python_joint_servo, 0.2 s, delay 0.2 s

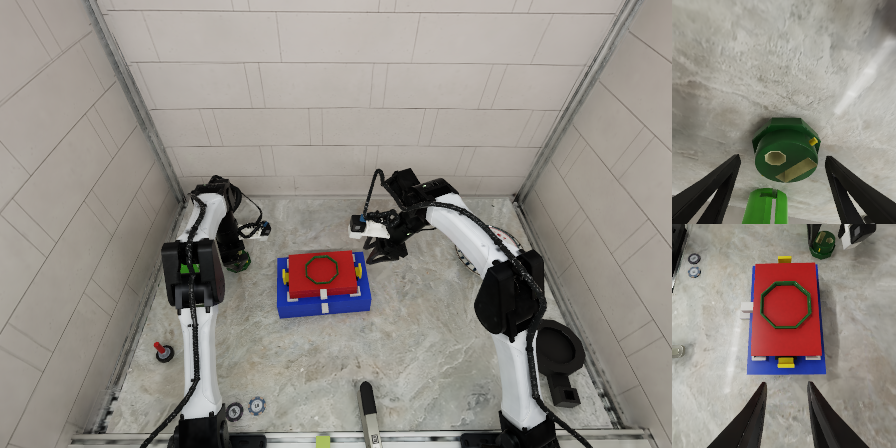R joints 24 127 122 -71 -33 -66, 403 -28 160, -5 58 -81, 100 8 -1, 40. L joints 6 145 132 -76 0 73, 489 347 34, 0 0 -100, -92 -38 0, 89. Camera -122 66 886, 65 -1 -76, -1 -100 1
right.servo_j([0.416, 2.222, 2.121, -1.233, -0.581, -1.160])
right.gripper.move(0.040)
left.servo_j([0.111, 2.538, 2.302, -1.328, -0.001, 1.266])
left.gripper.move(0.089)

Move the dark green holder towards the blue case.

right.servo_j([0.416, 2.223, 2.121, -1.233, -0.581, -1.160])
left.servo_j([0.109, 2.526, 2.211, -1.243, -0.001, 1.255])
left.gripper.move(0.090)
